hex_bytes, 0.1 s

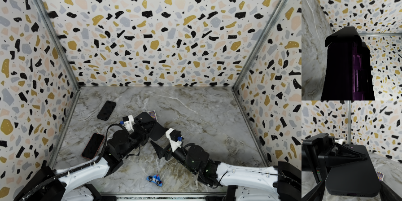R 50 654 357, -71 3 71, 71 -1 71, 84. L 17 646 414, 71 2 71, 1 -100 1, 9. Camera 889, 1 76 65, 100 -1 0

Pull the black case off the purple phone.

80080080080080080018D80980280A800800800FFF
